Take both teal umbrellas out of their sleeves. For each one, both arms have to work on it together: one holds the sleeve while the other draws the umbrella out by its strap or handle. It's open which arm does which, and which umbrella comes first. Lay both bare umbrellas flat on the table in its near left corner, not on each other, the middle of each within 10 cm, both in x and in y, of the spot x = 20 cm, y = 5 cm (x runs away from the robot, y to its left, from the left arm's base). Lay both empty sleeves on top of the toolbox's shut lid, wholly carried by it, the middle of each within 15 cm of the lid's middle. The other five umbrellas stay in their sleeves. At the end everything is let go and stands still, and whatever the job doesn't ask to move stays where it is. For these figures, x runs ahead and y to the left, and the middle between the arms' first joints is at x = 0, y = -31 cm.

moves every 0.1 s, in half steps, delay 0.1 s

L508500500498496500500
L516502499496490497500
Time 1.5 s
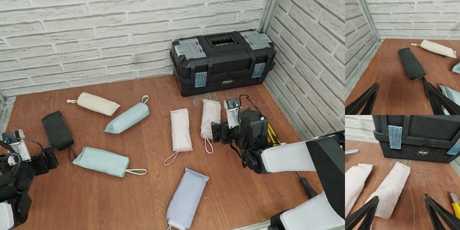C551 R549661369484548586597491523094 L393654338473539588596503528094

L535504497491478496500
L549500497487466493500
L552498494485454491500
L544494492483444491500
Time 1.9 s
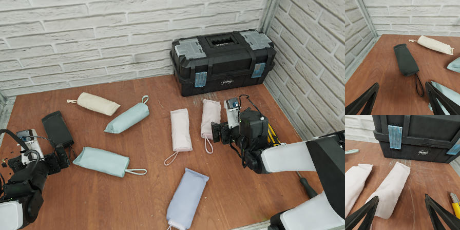C551 R549661369484548586597491523094 L402656338470545584594503533094

L538500485482436490494
L537508479480434490494
L536520470476432489494
L538526465474432489500
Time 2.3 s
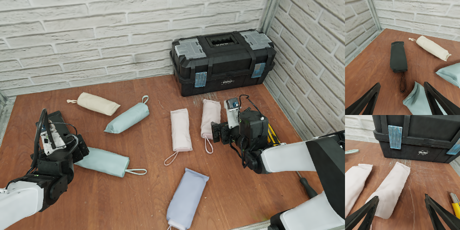C551 R549661369484548586597491523094 L415654341456553573586499552088

L538522461476432489500
L541520457478434489500
L540520453478434489500
L541518449477436491500
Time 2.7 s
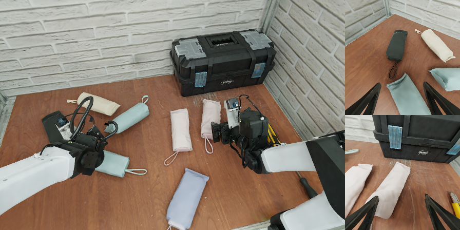C551 R549661369484548586597491523094 L427656342446564554569497573087

L539514448477438491500
L533510447479444494500
L521508447480456496500
L514508448480462498500
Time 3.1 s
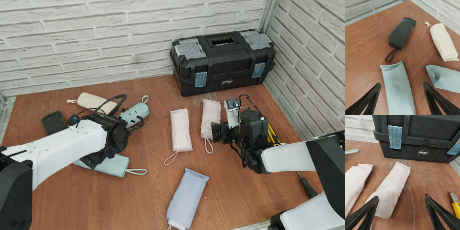C551 R549661369484548586597491523094 L437657342441572536547495588087

L513506454482468498500
L516506462484474499500
L513506464484478501500
L509504465483482503500
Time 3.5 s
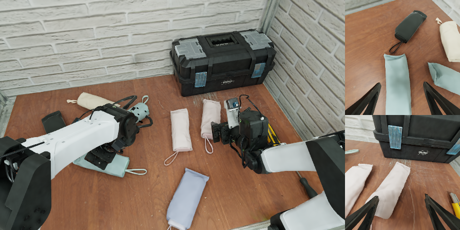C551 R549661369484548586597491523094 L442658340441577525533495594087

L504502468485486503500
L502502470485488505500
L504502470485488505500
L507502473485488503500
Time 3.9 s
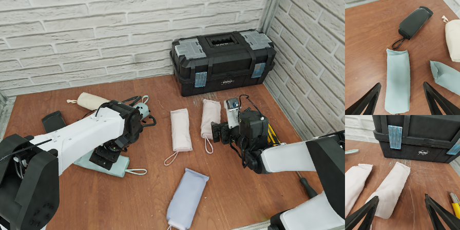C551 R549661369484548586597491523094 L444658339441579520526495596087

L503502472485492505500
L495502473484494507500
L491500474486498509500
L490502476486498509500
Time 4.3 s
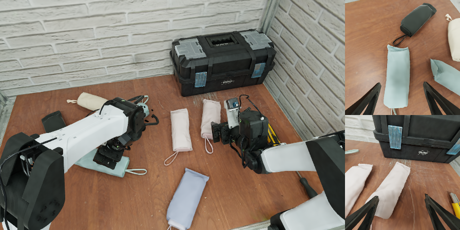C551 R549661369484548586597491523094 L446659338442580517522495597087

L490500478486500509500
L490500478486500509500
L492500480488500508500
L493498484491500506500
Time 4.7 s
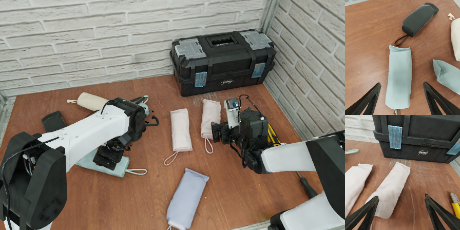C551 R549661369484548586597491523094 L446659337441579514522498598087

L494498489495500505500
L497498495
hold
hold
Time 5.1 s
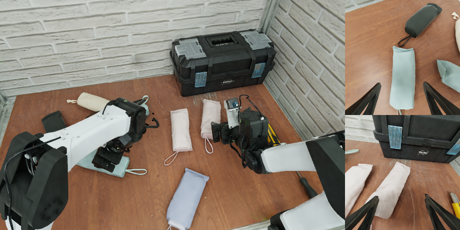C551 R549661369484548586597491523094 L445659335439579512522502598087

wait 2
L495510503
L493520505
L486544508
L480568508500502500500
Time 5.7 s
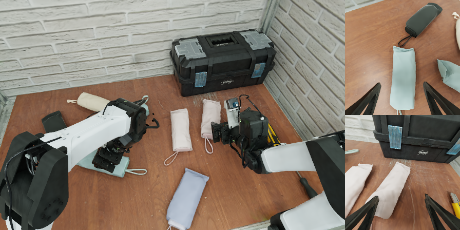C551 R549661369484548586597491523094 L445660335439579512522502598087

L480578510
L481578515
L484558519506502499500
L486544518506502499500
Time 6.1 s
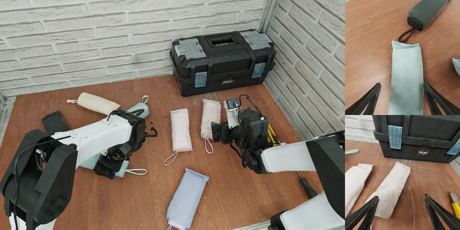C551 R549661369484548586597491523094 L443671334439578510522505597087

L489526516506502499500
L489516512
L488510510
L487508506
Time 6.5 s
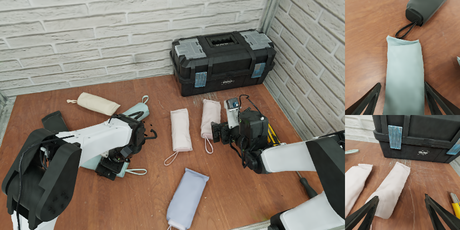C551 R549661369484548586597491523094 L443674336440579512523502597087

L487508504
L485508503
L487506504
L493502505
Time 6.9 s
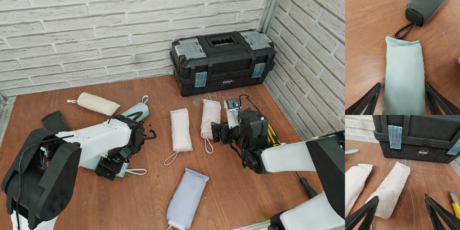C551 R549661369484548586597491523094 L442675336440579513523502597087

L498500502500500500460
L502500500500500500460
L500500500500500500460
L500500498500500500460
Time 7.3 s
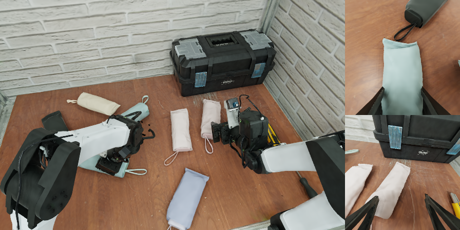C551 R549661369484548586597491523094 L442675337439578513523502597057

L500500498500500500460
L500500498500500500460
L500490498
L500478498
L500450498
L500420498
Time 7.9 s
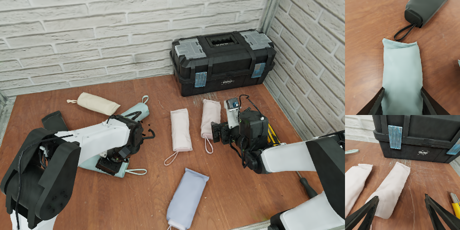C551 R549661369484548586597491523094 L442675336439578513523502597056

L500400498500504498490
L502386498503510496490
L500400490505522497490
L501418486505532497490
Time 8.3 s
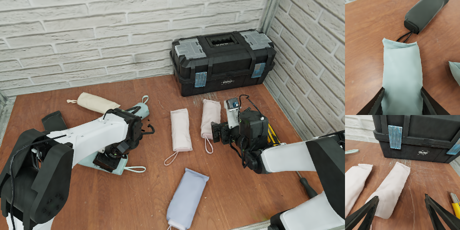C551 R549661369484548586597491523094 L441667336439578513526504597056

L500446482502544498490
L501464486504550499490
L509470496509554498490
L515468505513556496490
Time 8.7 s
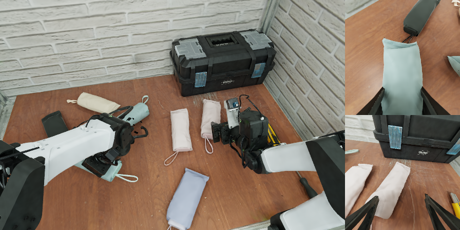C551 R549661369484548586597491523094 L438663330443579520543508590056

L520464512515558495490
L520464512516558493490
L520466512516558493490
L524468513516560491490
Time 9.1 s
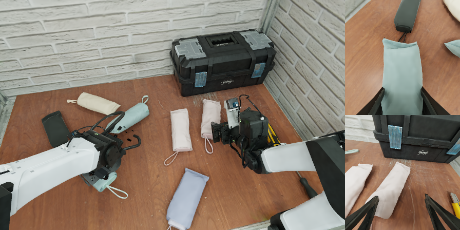C551 R549661369484548586597491523094 L437663326450580533565509576056

L526468513514560491490
L528468514514560489490
L528466516514560489490
L526468515515558487490
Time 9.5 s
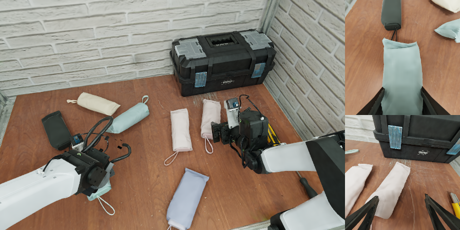C551 R549661369484548586597491523094 L438663322462581544584510554056

L526466515517558487490
L528466516517558487490
L529464516517560487490
L529462516517560487490
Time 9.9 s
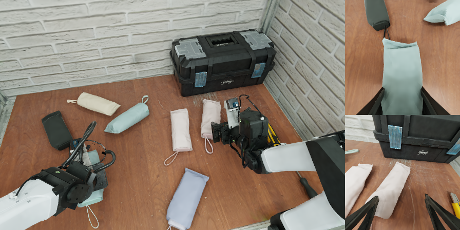C551 R549661369484548586597491523094 L437664318476583550595509531056

L531462516519562485490
L534460515519562485490
L534460515519564485490
L536458515521564486490
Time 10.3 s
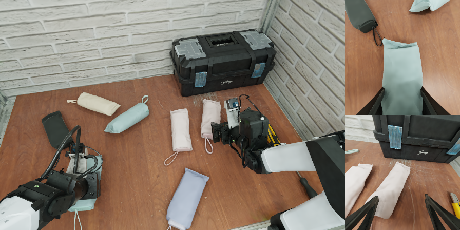C551 R549661369484548586597491523094 L436665315491585552600507506056

L536458513521564486490
L537458511521566486490
L537456511522566484490
L533456509521566486490
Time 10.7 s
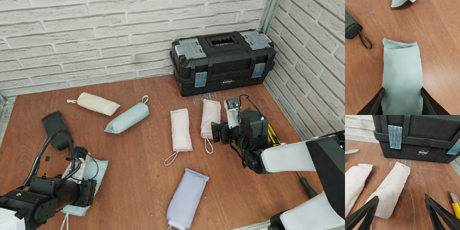C551 R549661369484548586597491523094 L436665312508586551598503480056

L534458503521568486490
L535460499521570486490
L535460499519570485490
L535460497519570485490
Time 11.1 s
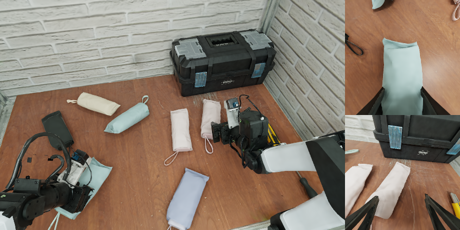C551 R549661369484548586597491523094 L436665309523586546590500456056

L535468501521564486490
L533474509523560486490
L531486518525546487490
L530496524525534487490
